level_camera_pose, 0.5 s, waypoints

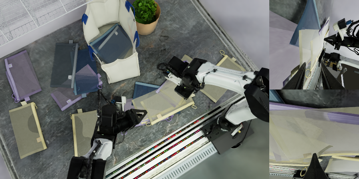R 223 982 252, 7 100 -5, 63 -1 78, 0. L 30 965 143, 78 47 40, 41 -88 24, 38. Camera 1010, 0 97 26, 100 0 0
R556746313507600495563499578000 L508741286578547540541412524038

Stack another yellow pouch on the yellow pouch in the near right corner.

R558748310511599491563500578000 L512744288578548541541412525038
